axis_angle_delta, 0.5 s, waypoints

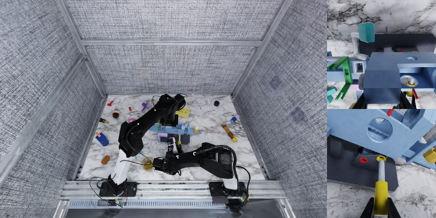R 228 -42 65, 87 -31 -38, -10 -87 48, 16. L 323 21 159, 12 -1 -99, -10 -99 0, 39. Camera -132 55 878, 63 0 -78, 0 -100 0

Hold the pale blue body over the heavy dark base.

right position: 0.4 0.0 -0.2; rotation: -0.99 0.11 0.00 1.8; gripper: 0.1
left rotation: 0.96 0.23 -0.18 0.1; gripper: 2.5
